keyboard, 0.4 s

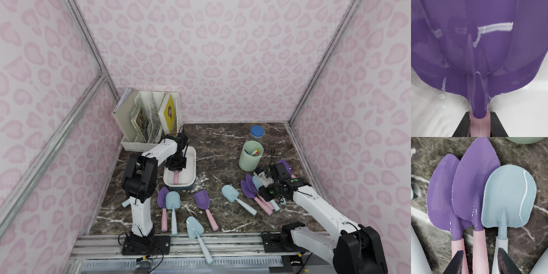R 294 830 335, -17 94 29, 87 0 49, 33. L -151 848 461, -8 100 -2, 100 8 1, 20. Camera 894, 1 77 64, 100 -1 0

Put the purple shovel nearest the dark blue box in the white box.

R> x1 L> r1 x20
